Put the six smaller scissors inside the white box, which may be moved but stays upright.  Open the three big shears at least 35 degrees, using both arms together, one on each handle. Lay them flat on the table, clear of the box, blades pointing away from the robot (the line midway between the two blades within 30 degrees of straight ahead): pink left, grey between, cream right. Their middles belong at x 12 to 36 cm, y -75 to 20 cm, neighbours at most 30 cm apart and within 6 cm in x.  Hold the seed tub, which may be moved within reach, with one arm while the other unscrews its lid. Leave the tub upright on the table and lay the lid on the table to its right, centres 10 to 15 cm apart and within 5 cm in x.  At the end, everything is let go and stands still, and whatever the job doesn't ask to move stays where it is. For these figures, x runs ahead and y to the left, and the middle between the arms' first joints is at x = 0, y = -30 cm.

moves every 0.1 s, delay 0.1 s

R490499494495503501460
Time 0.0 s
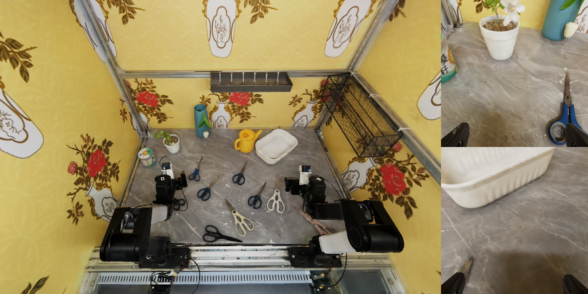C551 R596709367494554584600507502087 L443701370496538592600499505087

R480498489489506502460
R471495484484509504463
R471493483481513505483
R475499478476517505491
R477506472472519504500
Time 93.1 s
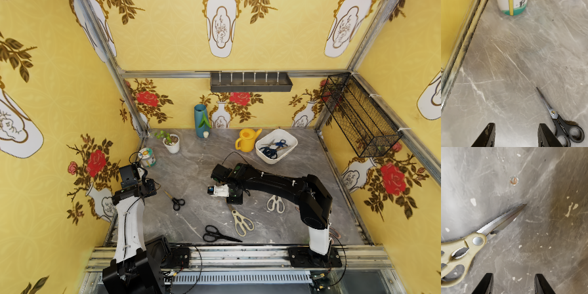C551 R515703334504599514508485599036 L419689342483583554596502526038

R482497471496507499500
R483497470495508499500
R478497467495508499500
R483497472496507499500
R483497471496507499500
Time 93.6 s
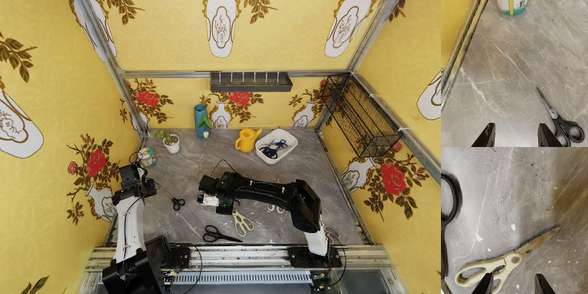C551 R504704322503600509512491599036 L419689342483583554596502526038

R483497470496508498500
R479497469496508499500
R483497472496506499500
R488497475496506498500
R492496480497506498500
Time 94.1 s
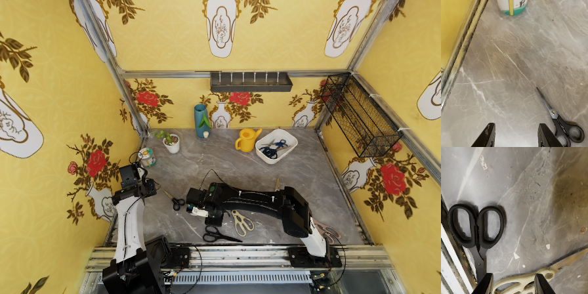C551 R495705311502600504517495598036 L419689342483583554596502526038

R492496483497506498500
R494497484498505497500
R495497486498504497500
R497497488499503498500
R499496490499503498500
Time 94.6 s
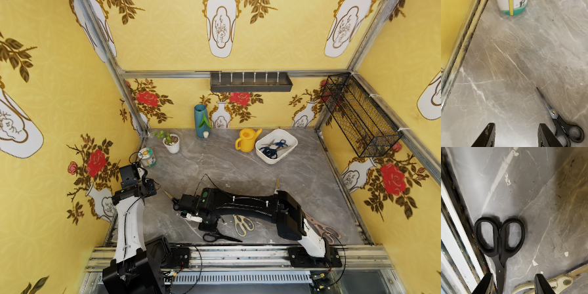C551 R490705305502600501521499598036 L419689342483583554596502527038

R499496491499503498500
R498496491499503498500
R498497491499503498500
R500497493499502498500
R502496495
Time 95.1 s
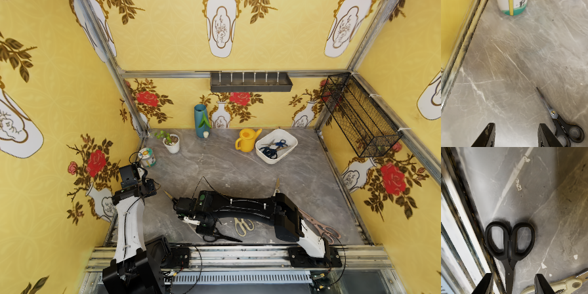C551 R488705303502600499522500597036 L419689342483583554596502527038

R503496497
R503496498
R503496498
R503496498
R503496498
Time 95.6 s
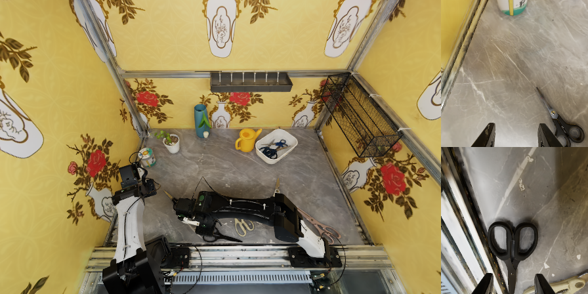C551 R488705302502600499523501597036 L419689342483583554596502527038

R502498499
R502499500
hold
hold
hold
